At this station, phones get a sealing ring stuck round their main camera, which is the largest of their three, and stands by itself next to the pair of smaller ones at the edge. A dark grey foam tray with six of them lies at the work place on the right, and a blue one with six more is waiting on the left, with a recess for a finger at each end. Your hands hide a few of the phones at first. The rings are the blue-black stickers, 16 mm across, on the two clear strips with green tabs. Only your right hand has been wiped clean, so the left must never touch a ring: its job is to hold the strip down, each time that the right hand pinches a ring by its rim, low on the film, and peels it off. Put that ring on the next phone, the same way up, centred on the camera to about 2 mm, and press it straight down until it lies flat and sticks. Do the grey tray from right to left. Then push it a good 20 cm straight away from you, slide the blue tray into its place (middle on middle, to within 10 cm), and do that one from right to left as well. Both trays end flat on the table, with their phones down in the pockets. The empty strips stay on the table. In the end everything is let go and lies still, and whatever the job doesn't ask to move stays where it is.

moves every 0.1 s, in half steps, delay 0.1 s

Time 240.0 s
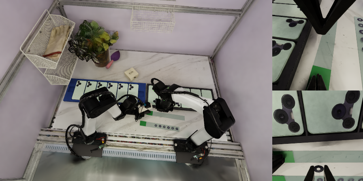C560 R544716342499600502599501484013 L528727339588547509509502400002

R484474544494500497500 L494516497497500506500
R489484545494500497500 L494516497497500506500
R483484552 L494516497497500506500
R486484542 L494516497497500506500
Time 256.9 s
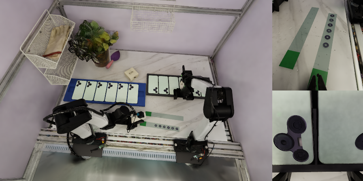C560 R584729367502600506600499492082 L516721321586551508509501400002

R512490617522500498500
R512492615522500498500
R512492613522500498500
R511492609520500498500
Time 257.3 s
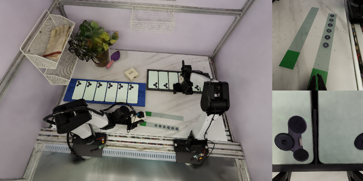C560 R585728378502600507600499492082 L516721321586551508509501400002

R513494609518502498500
R513494605518502498500
R512496597518500500500
R511496585518500500500
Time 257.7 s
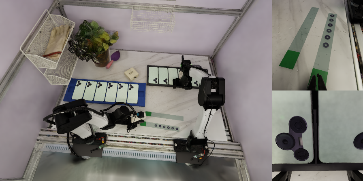C560 R586728388502600508600498492082 L516721321586551508509501400002

R509498567516500498500
R507498564516500498500
R506498562516500498500
R507498566518500498500
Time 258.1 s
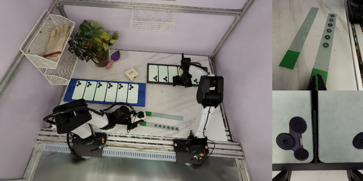C560 R586728391502600507600498492082 L516721321586551508509501400002

R507498570520500500500
R509500571520502500500
R508500574520500500500
R507500570520500500500
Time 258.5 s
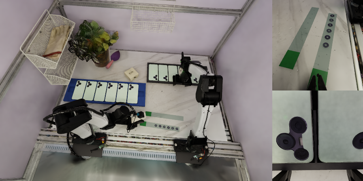C560 R586728393502600507600498492082 L516721321586551508509501400002

R506500562518500498500
R506500556518502498500
R506500554518502498500
R505500552518502500500
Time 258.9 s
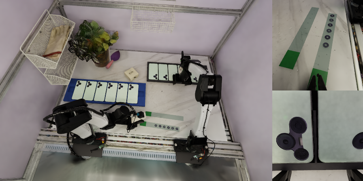C560 R587728394502600507600498492082 L516721321586551508509501400002

R505500552518500500500
R505500550518500498500
R504500544518500498500
R504500538516502498500
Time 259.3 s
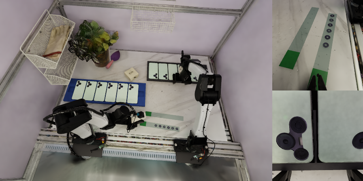C560 R587728397502600509600499492082 L516721321586551508509501400002

R504500536516502498500
R503498530512500499500
R504498520508500499500
R503496512
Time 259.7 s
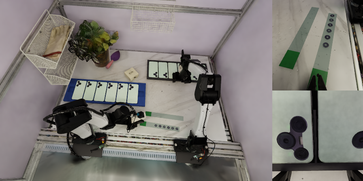C560 R587728400502599514600499492082 L516721321586551508509501400002

R503496506
R502496502
hold
hold
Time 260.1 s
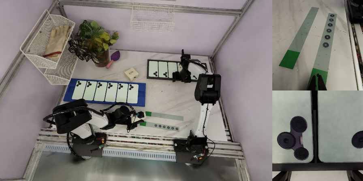C560 R587728401503599515600499492082 L516721321586551508509500400002

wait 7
R502490498502500500460
R502484496502500500460
R499462490500500500471
R496442484500500500491
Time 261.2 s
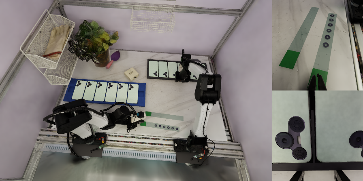C560 R588728401503599516600499492039 L516721321586551508509500400002

R466420467
R437402450
R411418437494500503500
R393456418484498504500
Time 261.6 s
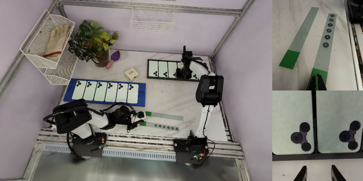C560 R584715404504596526600499491034 L516721321586551508509500400002

R393498402474500503500
R432522402468502501500
R439522400468504499500
R436514402472504499500
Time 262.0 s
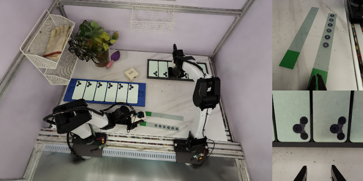C560 R569714401501596526600501493034 L516721321586551508509500400002

R423510395472504497500
R438508402474500497500
R438506404474502497500
R442508401473504495500
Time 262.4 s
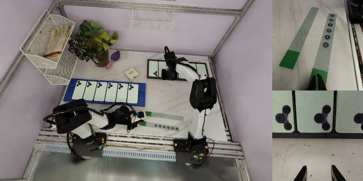C560 R557714397500597525600502494034 L516721321586551508509500400002

R433510398473504495500
R450510403473502495500
R450510403473502495500
R450510403473504493500
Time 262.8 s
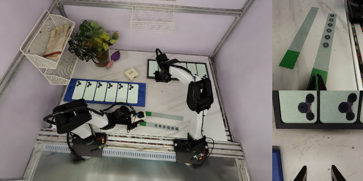C560 R546714393499597525600503494034 L516721321586551508509500400002

R439510398473504491500
R454510406473502491500
R453510410475502491500
R457514414475504489500
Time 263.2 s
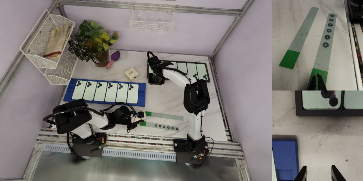C560 R534713387497597524600504494034 L516721321586551508509500400002

R455518412473504487500
R461526414473502487500
R477542416470500485500
R498552420470502483500
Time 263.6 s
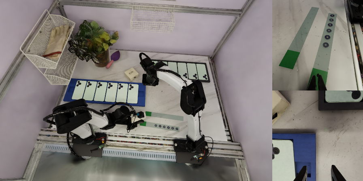C560 R524712384495597525600506493034 L516721321586551508509500400002

R502554425472502483500
R503550429474502483500
R503548429474500485500
R505546433476500484500
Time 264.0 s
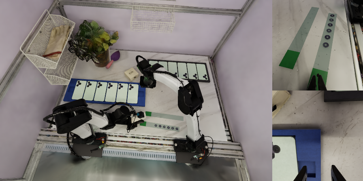C560 R521715382496597523600506492034 L516721321586551508509500400002

R509544435476500484500
R509546435476498484500
R509548433476498482500
R513546432476498482500
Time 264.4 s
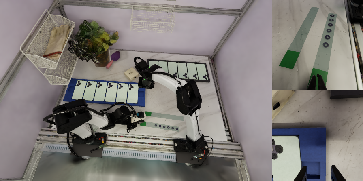C560 R519717382496597523599507492034 L516721321586551508509500400002

R519542434474498483500
R524538435476498482500
R526538437476498482500
R526538437474498483500
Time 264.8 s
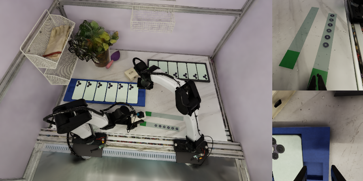C560 R518717382495597523599507492034 L516721321586551508509500400002

R528538435474500483500
R528534437476500482500
R525526445478500484500
R520512464485500489500
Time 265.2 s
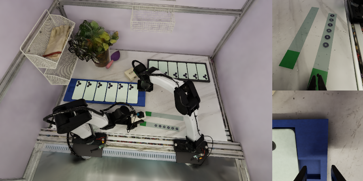C560 R519721376500599517600502492034 L516721321586551508509500400002

R516504478489500493500
R513500489493500495500
R507500493
hold
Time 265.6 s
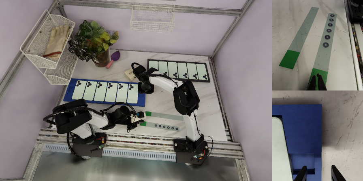C560 R521722373503599512600498492034 L516721321586551508509500400002

R500498504
R498498504
R497498506
R497496506
R497496506
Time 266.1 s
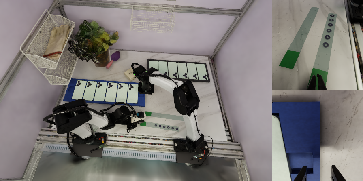C560 R521722373504599512600497492034 L516721321586551508509500400002

R497494506
R496494504
R498496502
hold
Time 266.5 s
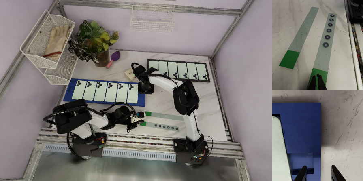C560 R521722373503599512600498492034 L516721321586551508509500400002

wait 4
R498502500502500502500
R494508501504498504500
R496514500
R498518500
R498514500
R498514500
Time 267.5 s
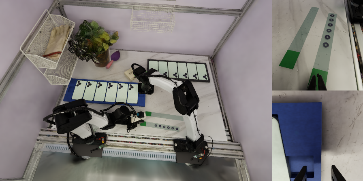C560 R521724374503599513600498492034 L516721321586551508509500400002

R498518498
R500520498
R500518498
R500514498
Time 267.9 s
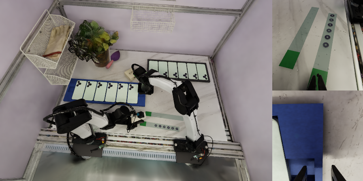C560 R521725374502599514600499492034 L516721321586551508509500400002

R502514496
R501514494
R501514494
R501512494
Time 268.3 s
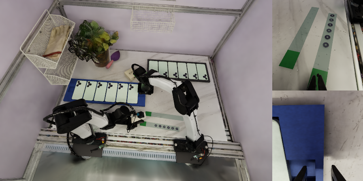C560 R520726374502599514600500492034 L516721321586551508509500400002

R502510496
R500506498
R500504498
hold
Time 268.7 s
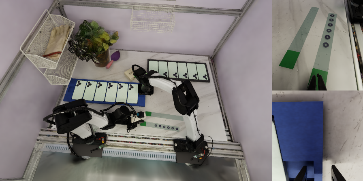C560 R521727374502599514600499492034 L516721321586551508509500400002

hold
R500500500498500500473
R498500500498500500473
R500500500498500500487
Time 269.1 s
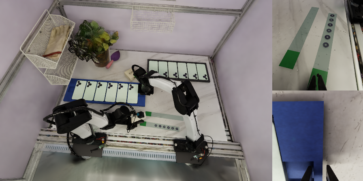C560 R521727374502599514600499493011 L516721321586551508509500400002

hold
hold
hold
R506486499
R512472501
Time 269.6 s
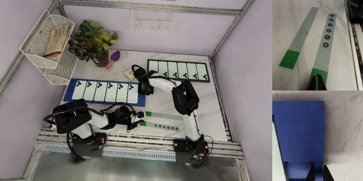C560 R521727374502599514600499493011 L516721321586551508509500400002

R528474499
R546474497
R574474492500500500490
R601474490
R596474490
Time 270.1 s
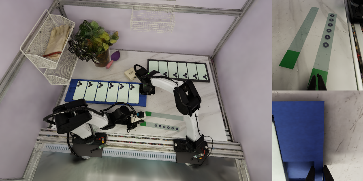C560 R526727373500599514600501493011 L516721321586551508509500400002

R598474492
R594474494504504500490
R599476490
R608474491
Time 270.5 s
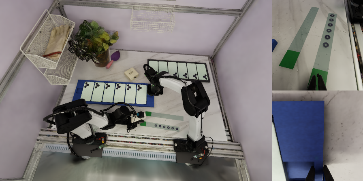C560 R540727372501599513600499493011 L516721321586551508509500400002

R608474493
R602474496
R602476496506504499490
R602474496506502499490
